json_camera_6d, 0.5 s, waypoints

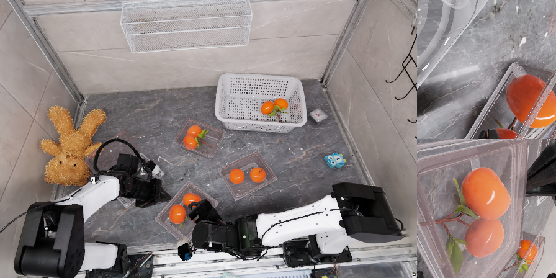R -29 239 788, -51 -10 86, -47 -81 -37, 91. L -143 201 876, 65 35 67, 75 -44 -49, 0. Camera 889, -2 -55 -83
{"right": {"position": [-0.029, 0.239, 0.788], "rotation": [-0.726, 0.584, -0.362, -0.466, -0.806, -0.365], "gripper": 0.091}, "left": {"position": [-0.143, 0.201, 0.876], "rotation": [-0.119, -0.827, 0.550, 0.752, -0.437, -0.494], "gripper": 0.000}}

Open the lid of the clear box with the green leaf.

{"right": {"position": [-0.037, 0.233, 0.792], "rotation": [-0.731, 0.581, -0.358, -0.464, -0.808, -0.364], "gripper": 0.091}, "left": {"position": [-0.142, 0.202, 0.876], "rotation": [-0.119, -0.824, 0.553, 0.753, -0.438, -0.491], "gripper": 0.000}}
